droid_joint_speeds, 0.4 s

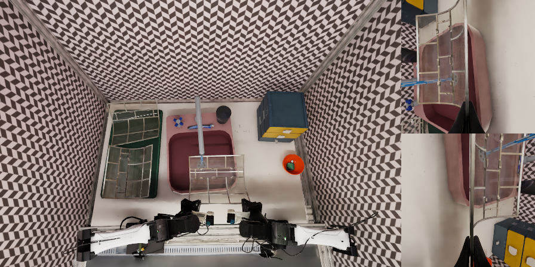R joints 84 41 43 -66 37 -22, 119 -162 178, 63 28 -73, 76 1 65, 2. L joints -81 58 45 -36 -26 31, 120 40 179, 51 -51 -69, -80 2 -61, 2. Camera 89 27 1150, 35 0 -94, -1 -100 0

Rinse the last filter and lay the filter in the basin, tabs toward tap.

[0.18, -0.10, 0.02, -0.31, 0.09, 0.30, 1.00, -0.01, 0.17, 0.08, 0.11, 0.04, 0.06, 1.00]
